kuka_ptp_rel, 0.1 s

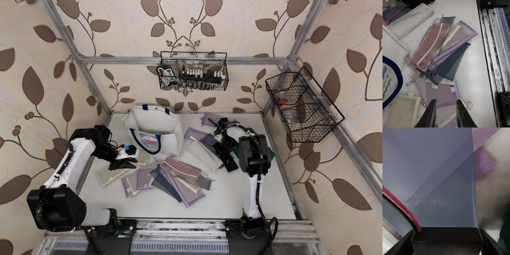R joints 10 124 90 -57 0 -12, 396 -236 19, -1 0 -100, 37 -93 -1, 76. L joints 4 80 73 -88 42 97, 221 210 216, -1 -66 -75, -100 2 0, 25. Camera -122 -57 896, 63 1 -78, 1 -100 -1

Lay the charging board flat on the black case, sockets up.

R: PTP_REL {A1 0.02, A2 0.12, A3 -0.08, A4 0.09, A5 -0.03, A6 -0.01}
R: GRIP(77.6)
L: GRIP(24.0)
